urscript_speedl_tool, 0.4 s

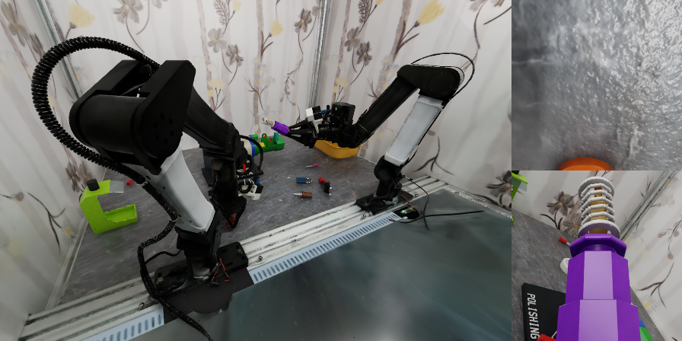R 116 233 708, -100 -2 -5, -3 -57 82, 16. L -77 411 450, 1 100 -1, 60 -1 -80, 43. Camera 430, 0 48 88, 100 0 0

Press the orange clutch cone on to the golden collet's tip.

speedl(in_tool([0.000, 0.000, 0.000, 0.00, 0.00, 0.00]), a=5) # right
rq_move(255) # right
speedl(in_tool([0.000, -0.001, 0.000, 0.00, 0.00, 0.00]), a=5) # left
rq_move(136) # left
